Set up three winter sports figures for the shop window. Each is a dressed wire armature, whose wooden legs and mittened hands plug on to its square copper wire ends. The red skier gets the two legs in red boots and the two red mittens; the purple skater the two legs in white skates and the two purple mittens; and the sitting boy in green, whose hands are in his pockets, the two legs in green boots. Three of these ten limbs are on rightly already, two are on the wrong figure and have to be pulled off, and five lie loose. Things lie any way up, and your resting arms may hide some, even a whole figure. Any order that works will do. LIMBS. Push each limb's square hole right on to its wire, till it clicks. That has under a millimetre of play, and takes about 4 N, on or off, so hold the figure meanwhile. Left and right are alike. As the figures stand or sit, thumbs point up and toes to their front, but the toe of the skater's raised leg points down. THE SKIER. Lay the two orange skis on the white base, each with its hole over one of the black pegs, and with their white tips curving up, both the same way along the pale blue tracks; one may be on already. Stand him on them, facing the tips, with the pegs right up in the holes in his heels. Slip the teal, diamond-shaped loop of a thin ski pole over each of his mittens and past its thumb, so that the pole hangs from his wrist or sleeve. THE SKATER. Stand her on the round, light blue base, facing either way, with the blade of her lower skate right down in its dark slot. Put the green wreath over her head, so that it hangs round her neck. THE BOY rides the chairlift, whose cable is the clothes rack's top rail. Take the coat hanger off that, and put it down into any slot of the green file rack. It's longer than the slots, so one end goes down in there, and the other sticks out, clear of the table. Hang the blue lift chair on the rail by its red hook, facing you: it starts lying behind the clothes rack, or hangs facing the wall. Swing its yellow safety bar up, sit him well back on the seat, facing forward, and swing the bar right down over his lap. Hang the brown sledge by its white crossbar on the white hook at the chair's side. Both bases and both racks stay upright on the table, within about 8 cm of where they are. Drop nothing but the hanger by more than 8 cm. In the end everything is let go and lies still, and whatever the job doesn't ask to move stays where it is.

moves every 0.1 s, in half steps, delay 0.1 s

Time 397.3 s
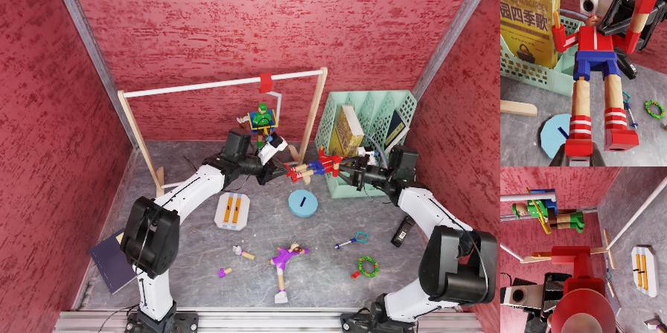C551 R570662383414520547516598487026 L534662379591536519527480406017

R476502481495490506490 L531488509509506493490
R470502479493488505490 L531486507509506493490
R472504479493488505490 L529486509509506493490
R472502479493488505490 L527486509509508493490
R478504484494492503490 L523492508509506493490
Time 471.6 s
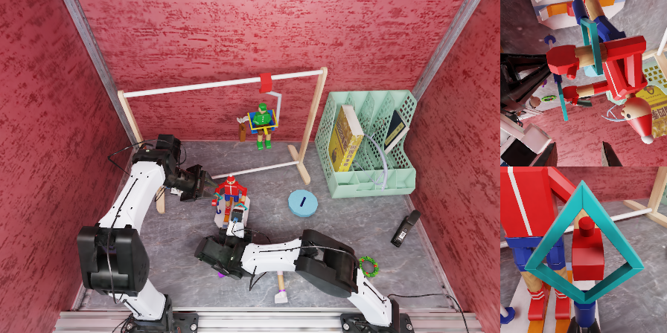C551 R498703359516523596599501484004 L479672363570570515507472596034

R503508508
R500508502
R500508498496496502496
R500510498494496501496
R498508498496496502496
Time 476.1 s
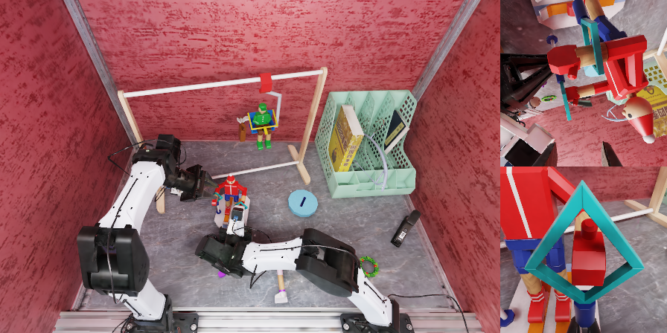C551 R498703360515524596599501484004 L479672363570570515507472596034

R500510498
R500508498
R500506498
R500504498
hold
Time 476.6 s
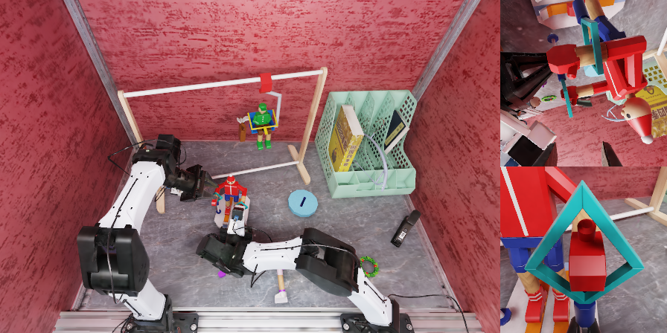C551 R498703360515525596599500485004 L479672363570570515507472596034

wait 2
R501500506
R503500512500496500496
R504500519
R506496523502494502496
R499492526502496504496
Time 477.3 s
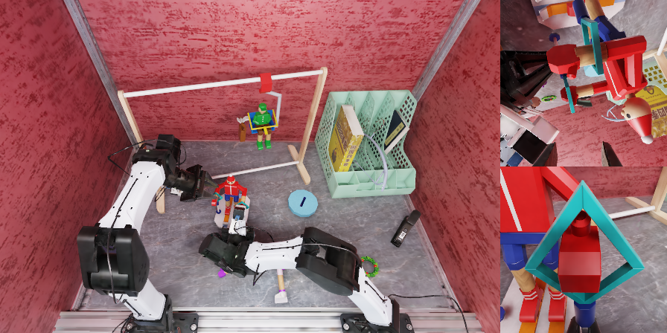C551 R500705361514526596599499486005 L479672363570570515507472596034

R496490524
R492492517
R492496515
R494500516
R496502516
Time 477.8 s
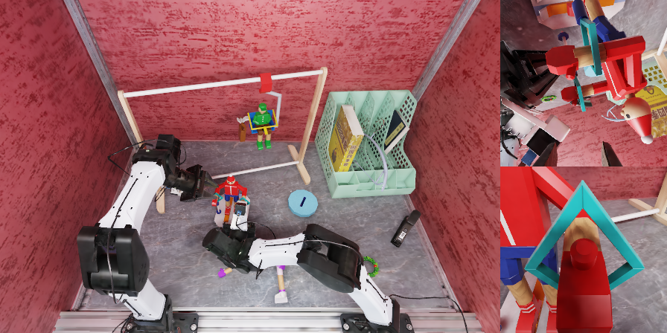C551 R500704365512526596599500487005 L479672363570570515507472596034

R499508514
R497514512
R497516508
R497518506
R500520504
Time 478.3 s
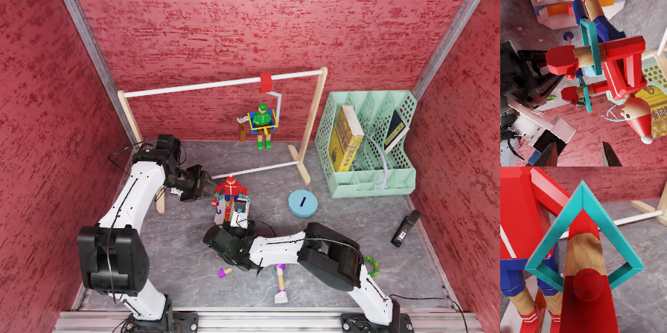C551 R500703367512525596599502487005 L479672363570570515507472596034

R500520504
R500520504
R502520504
R502522502
R500520500
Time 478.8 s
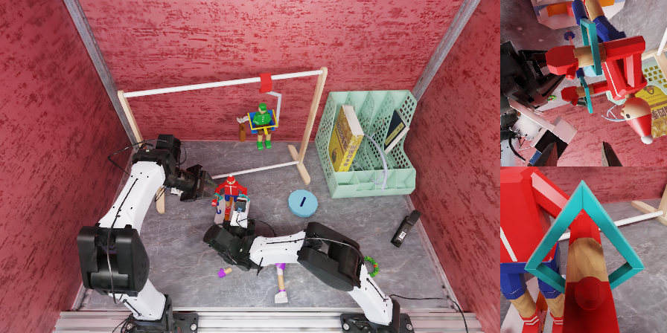C551 R500703367511525596599503488005 L479672363570570515507472596034

R500520500
R500514500
R500504500
hold
hold
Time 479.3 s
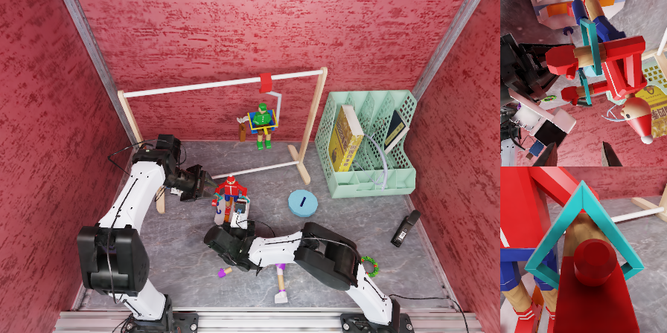C551 R500706367512526596599501488005 L479672363570570515507472596034

hold
R500498500500500500516
R500498500500500500516
R500498500500500500513
hold
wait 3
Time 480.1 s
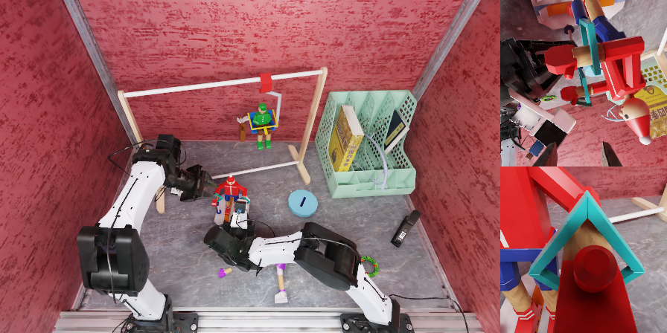C551 R500706367512526596599501488019 L479672363570570515507472596034

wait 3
R496492476
R495486451
R505468430494498495500
R515444413491496493500
R549418435483494488500
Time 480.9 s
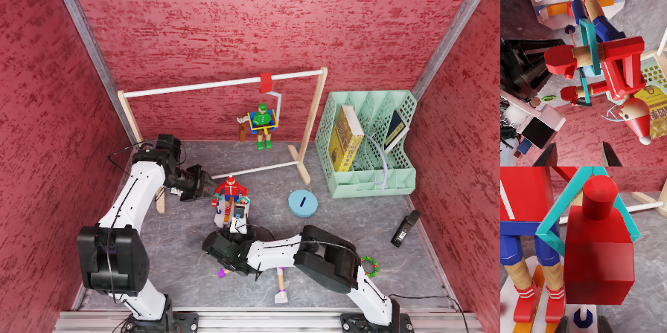C551 R499707361511529595599496490019 L479672363570570515507472596034

R583406460473492485500
R609422479464486478500
R618442486458484474500
R620468482455478471500
R617482474451472471500
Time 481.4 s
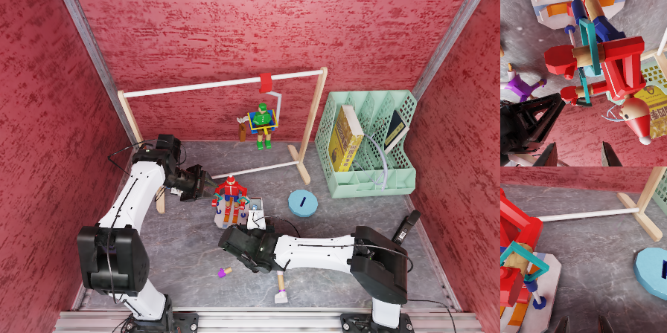C551 R515691355508543590599487497019 L479672363570570515507472596034

R614494464451466473506
R609498459452462475506
R601508452454458479506
R594516447454454481500
R583526440457450484500
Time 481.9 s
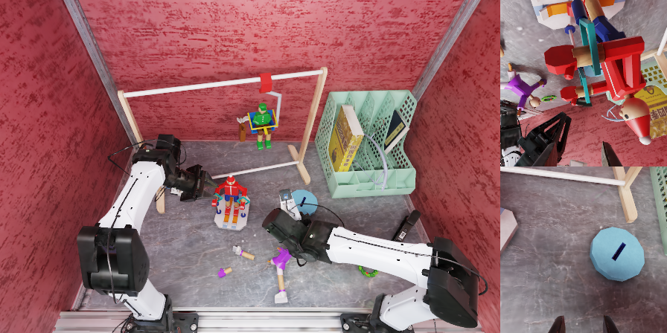C551 R539688351502565576596477518026 L479672363570570515507472596034

R573530437459446488500
R559534434465442492500
R549534435468440497500
R531534437474436501506
R518534440479434504506
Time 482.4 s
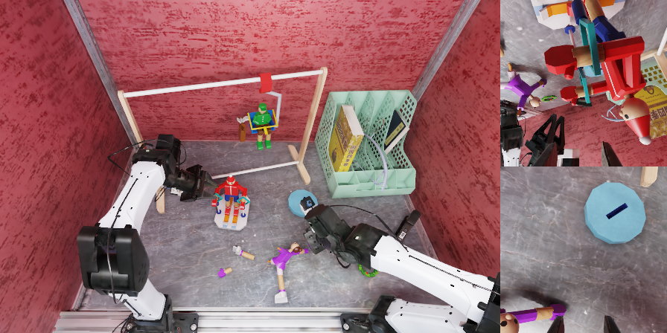C551 R556692343487580558586479547028 L479672363570570515507472596034

R506530446485432509505
R497528449491430511500
R486520458499430514500
R478516464504430517500
R471508473510432521500
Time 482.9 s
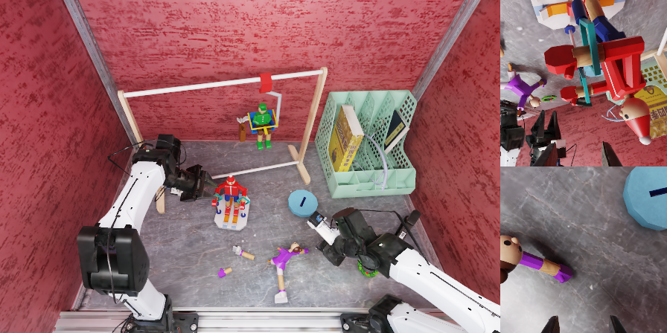C551 R561700335468585543566487574034 L479672363570570515507472596034

R468504481516432524500
R465500486522434524506
R463496490525434527506
R462494494529436527505
R464496496531438529500
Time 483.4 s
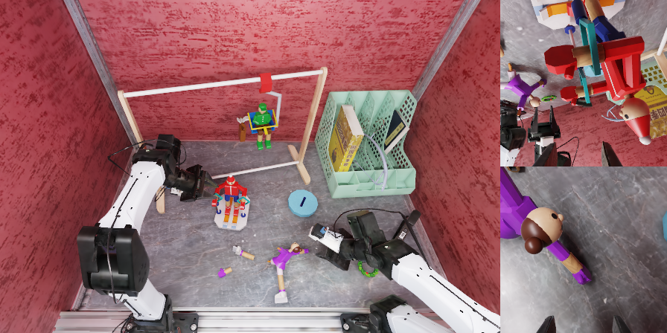C551 R560704333448578534539487591040 L479672363570570515507472596034

R464498496533438530500
R466496497535440532500
R466494497539442534500
R468494497541444534500
R469498493542448537500
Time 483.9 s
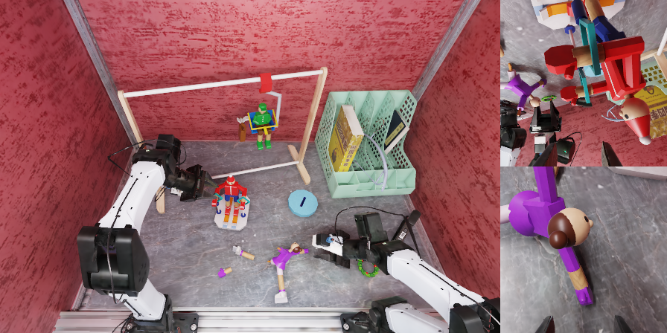C551 R558708333429566526514477596041 L479672363570570515507472596034

R469500491542450539500
R461506488538454538500
R453506489537460536500
R460492494529470529500
R470478497524480523500
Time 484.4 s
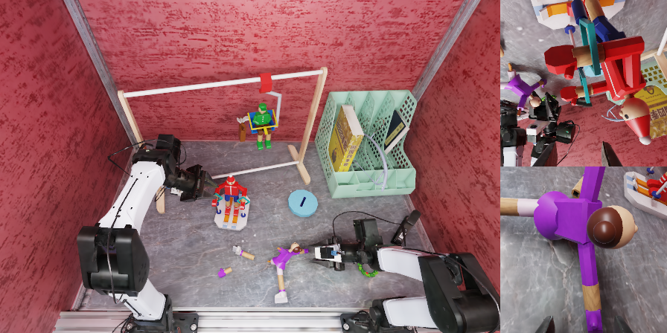C551 R554715332415550517497464593041 L479672363570570515507472596034

R478470500518486518500
R483476492511488513500
R486484484503490510500
R486490482499490510500
R489492485497492508500
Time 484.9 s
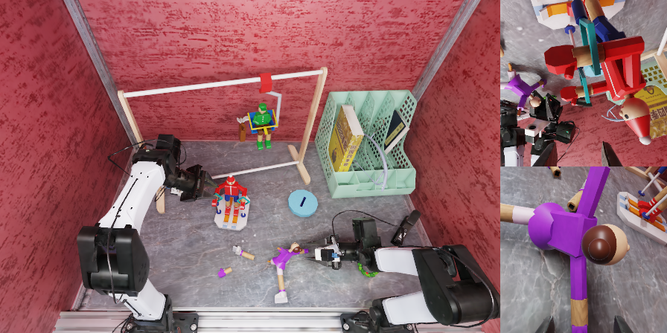C551 R552712333411543517495454589041 L479672363570570515507472596034

R495494489497496506500
R499498494
R498502496
hold
hold
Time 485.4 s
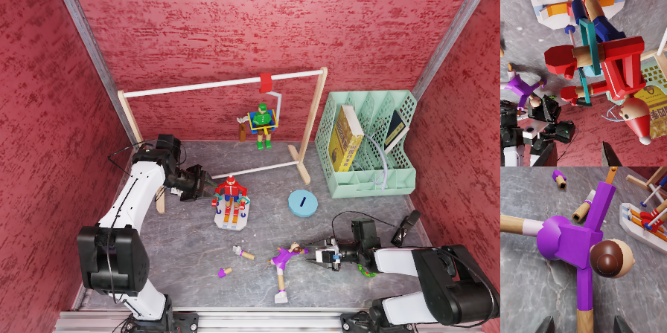C551 R551711332410540514494454589041 L479672363570570515507472596034

hold
hold
R485508505
R471514507
R473516509
R476514520502506496500
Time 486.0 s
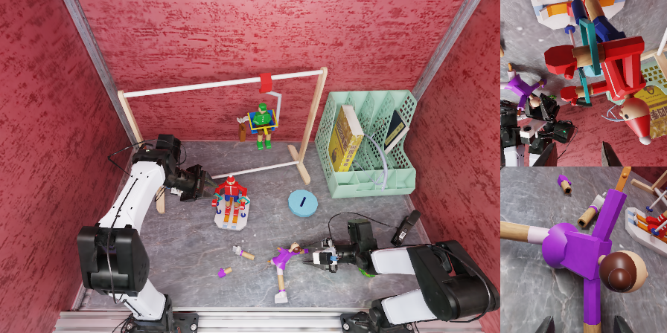C551 R548712330409540511492456589041 L479672363570570515507472596034

R481508526506508497500
R480508522506508497500
R488508521504508496500
R488506521504508496500
R490508521504508496500
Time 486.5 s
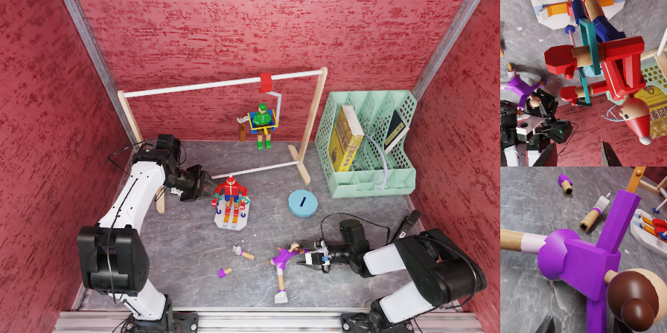C551 R544714331409540511491456589041 L479672363570570515507472596034

R486508521504508496500
R486508521504508496500
R490506519504508496500
R498502520504508498500
R502502518504508498500
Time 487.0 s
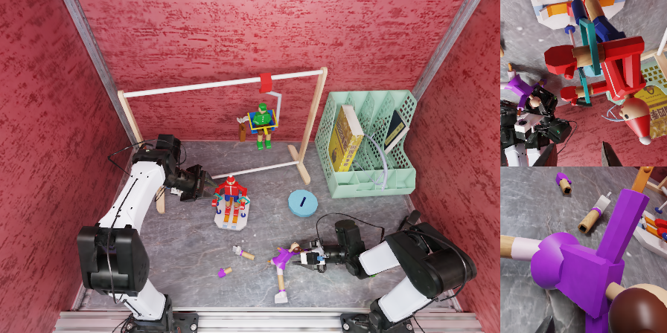C551 R541716331409540511491456589041 L479672363570570515507472596034

R502502516504506498500
R503502514502506496500
R505504513502506496500
R503502512502506496500
R503500510
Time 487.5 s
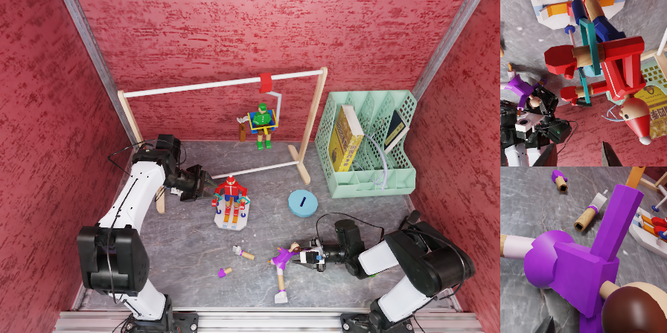C551 R541716332410541513493455589041 L479672363570570515507472596034

R501500508
R500498504
R500496504
R500496502
R498496502
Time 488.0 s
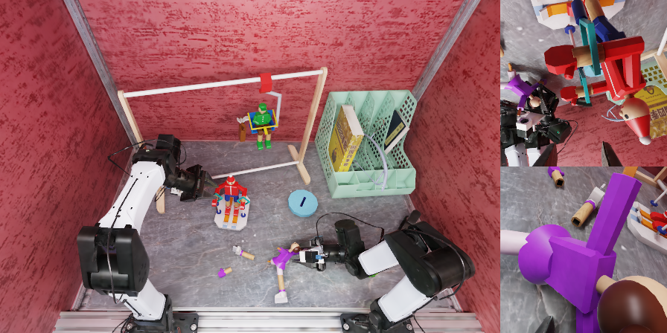C551 R541716333410542515494455589041 L479672363570570515507472596034

R498496502
R498496502
R500496502
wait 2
R500498500500498502460
R498498498500498502460
R498500498500498502479
R498500496500498500487
R500500498500498500487
